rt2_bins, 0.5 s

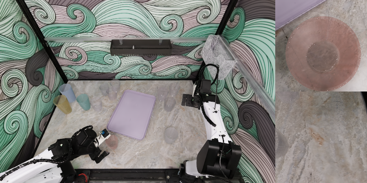R 360 -380 201, 56 -12 -82, -21 -98 1, 96. L 136 139 95, 35 -43 -83, -77 -63 1, 96. Camera -129 -58 877, 65 0 -76, 0 -100 -1

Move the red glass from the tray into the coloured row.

0 128 128 128 128 128 128 0 141 113 109 129 128 128 0
